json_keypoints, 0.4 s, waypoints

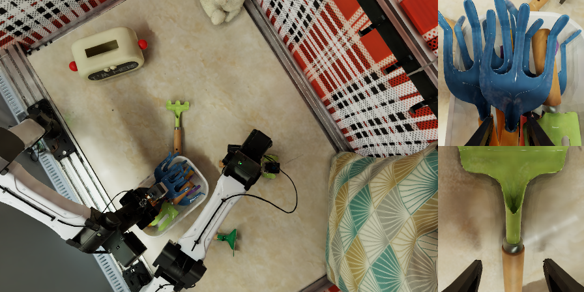R 450 -106 27, 3 1 -100, -57 -82 -3, 64. L 196 -58 74, 59 6 -81, 12 -99 2, 34. Camera 401 -72 892, 3 5 -100, 85 -52 0
{"right": {"points": [446.0, -107.4, 146.8, 473.6, -71.1, 28.1, 425.4, -140.2, 25.7]}, "left": {"points": [125.7, -64.4, 170.5, 199.7, -84.3, 74.3, 193.0, -31.0, 73.1]}}

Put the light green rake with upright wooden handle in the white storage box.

{"right": {"points": [445.4, -106.5, 136.0, 470.8, -71.5, 16.2, 422.0, -141.4, 15.8]}, "left": {"points": [124.9, -62.9, 170.0, 199.6, -83.9, 74.4, 192.8, -29.4, 72.9]}}
